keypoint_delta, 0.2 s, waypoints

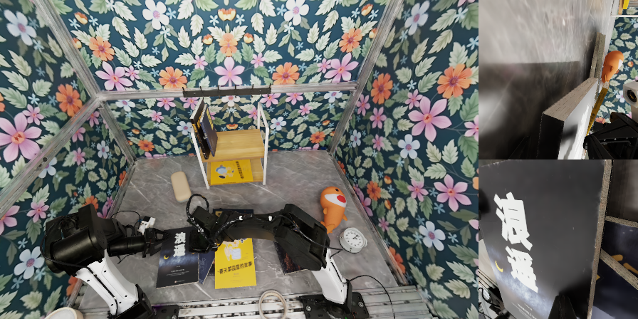R -184 775 287, -57 82 -7, 81 57 11, 0. L -301 791 332, 83 44 33, 40 -89 20, 46. Camera 821, -1 71 70, 100 2 0

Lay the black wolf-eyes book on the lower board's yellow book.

R500502500504502499504501499 L510495508500496504495504507
